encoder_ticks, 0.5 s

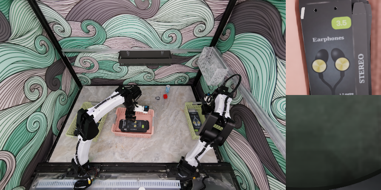R joints -33 108 95 -66 1 -33, 332 -524 140, 16 -12 -98, -1 -99 12, 70. L joints -40 122 118 -80 10 53, 308 -1 149, -3 -19 -98, -100 8 1, 83. Camera -133 -66 883, 65 1 -76, 0 -100 -1
1672,3275,3130,1291,2059,1672,70,1589,3439,3392,1137,2157,2648,83

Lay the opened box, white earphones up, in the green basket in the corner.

1672,3278,3059,1362,2058,1673,66,1555,3492,3399,1220,2177,2583,84
